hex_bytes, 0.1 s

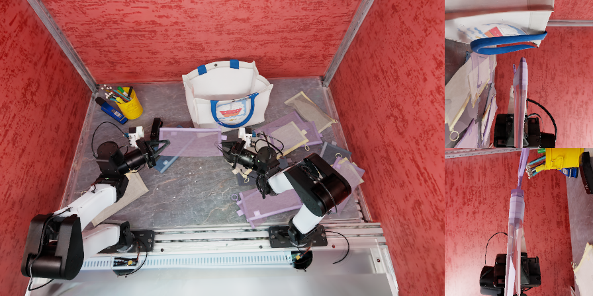R -21 746 404, -90 -5 44, -8 100 -5, 2. L -198 728 401, 81 11 57, 10 -99 5, 2. Camera 934, -1 88 47, 100 1 0

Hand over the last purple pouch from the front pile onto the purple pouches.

8027FA8058007F47FBFFF8097FF7F87F98107FFFFF
